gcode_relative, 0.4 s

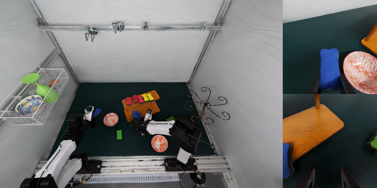R 286 -120 61, 72 -29 -63, -33 -94 6, 43. L 296 276 136, 85 -22 -49, -27 -96 -4, 29. Camera -131 -45 879, 64 -2 -76, -2 -100 1

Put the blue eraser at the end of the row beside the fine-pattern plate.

T1 G91 G1 X-8.3 Y32.3 Z-7.6 A1.4 B0.3 C10.0 S42.2
T2 G91 G1 X7.3 Y27.7 Z-43.7 A0.3 B-0.7 C-6.0 S16.7
